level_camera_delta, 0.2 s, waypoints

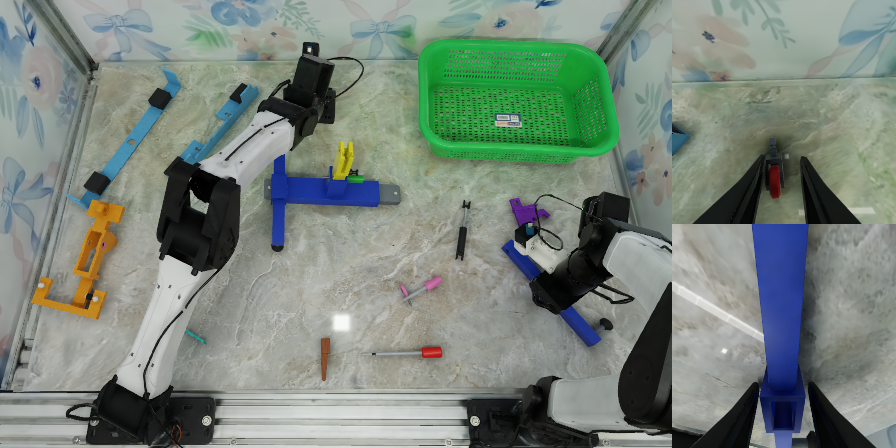R 378 828 217, 0 100 0, 82 0 57, 52. L -55 808 634, 6 67 74, 100 0 -8, 38. Camera 844, -1 92 39, 100 1 0

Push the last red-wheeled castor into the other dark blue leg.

R500500500500500500499 L490523499497497503499
